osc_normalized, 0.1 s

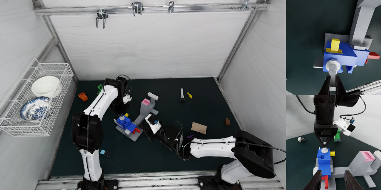R 257 62 189, 71 69 -16, 71 -70 10, 38. L 343 195 141, -1 -1 -100, -52 -85 2, 10. Camera -129 82 875, 64 -2 -77, -4 -100 -1

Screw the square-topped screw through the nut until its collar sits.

[0.000, 0.000, 0.000, 0.000, 0.000, 0.000, 0.13, -0.004, 0.001, -0.001, 0.001, -0.003, -0.123, 1.00]
